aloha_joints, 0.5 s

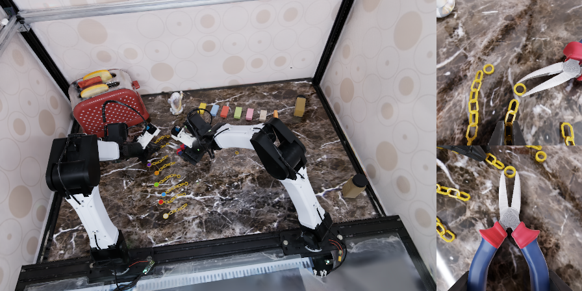R joints 44 126 88 -19 -7 -11, 378 74 22, 31 45 -83, 83 -56 1, 65. L joints 1 114 55 3 39 42, 425 208 13, 46 -62 -64, -81 -59 -1, 8. Camera -178 -2 859, 57 -4 -82, -11 -99 -2
[0.018, 1.985, 0.965, 0.056, 0.679, 0.741, 0.09, 0.769, 2.198, 1.527, -0.324, -0.114, -0.199, 0.70]

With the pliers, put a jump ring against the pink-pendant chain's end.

[0.018, 1.985, 0.965, 0.056, 0.679, 0.741, 0.05, 0.772, 2.202, 1.530, -0.333, -0.119, -0.196, 0.26]
